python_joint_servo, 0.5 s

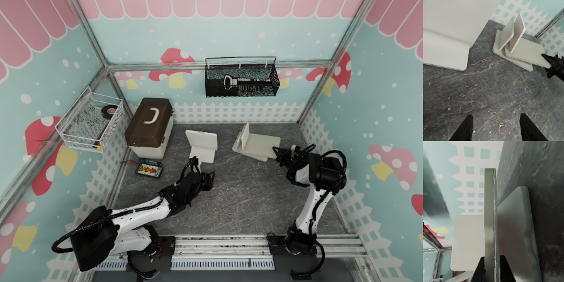R joints -17 123 44 65 -42 76, 474 -323 64, 87 46 -19, -12 -17 -98, 12. L joints -50 69 30 13 -16 -39, 272 59 145, 76 -47 -44, -25 -85 47, 49. Camera -125 45 883, 63 0 -78, 0 -100 0
right.servo_j([-0.293, 2.139, 0.764, 1.135, -0.739, 1.324])
right.gripper.move(0.012)
left.servo_j([-0.870, 1.201, 0.515, 0.223, -0.271, -0.681])
left.gripper.move(0.049)

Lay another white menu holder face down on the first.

right.servo_j([-0.294, 2.187, 0.788, 1.180, -0.741, 1.332])
right.gripper.move(0.000)
left.gripper.move(0.050)
